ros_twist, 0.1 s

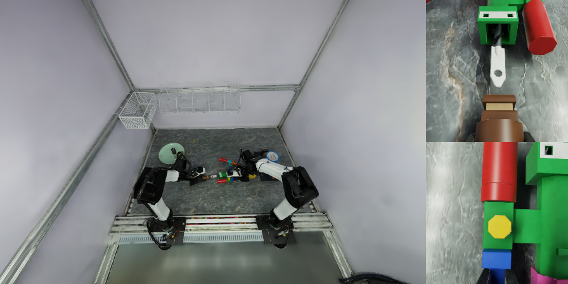R 248 -105 42, -4 51 -86, 99 12 2, 12. L 265 109 24, 9 -85 -53, -99 -12 2, 30. Camera -108 38 889, 62 0 -78, -2 -100 -1

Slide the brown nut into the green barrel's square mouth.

right_twist: {linear: {x: 0.000, y: 0.000, z: 0.000}, angular: {x: 0.00, y: 0.00, z: 0.00}}
right_gripper: {position: 0.000}
left_twist: {linear: {x: 0.010, y: -0.020, z: -0.003}, angular: {x: 0.08, y: -0.01, z: 0.01}}
left_gripper: {position: 0.000}
